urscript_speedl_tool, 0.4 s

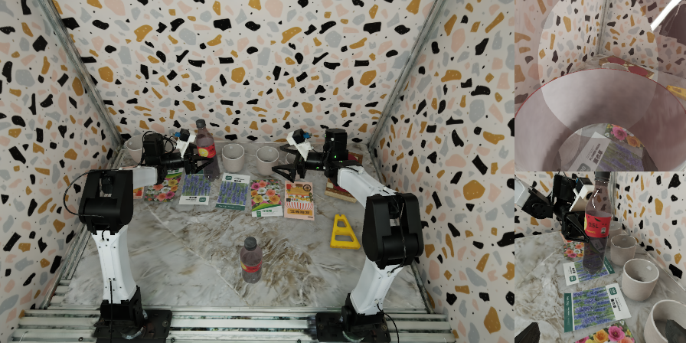R 85 637 579, -92 24 31, 32 2 95, 95. L -165 705 651, 93 12 34, 36 -19 -91, 60. Camera 875, 1 77 63, 100 -2 0

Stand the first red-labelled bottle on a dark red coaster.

speedl(in_tool([0.028, 0.002, 0.023, 0.15, 0.11, -0.03]), a=5) # right
rq_move(0) # right
speedl(in_tool([0.000, 0.000, -0.001, 0.00, 0.00, -0.55]), a=5) # left
rq_move(153) # left
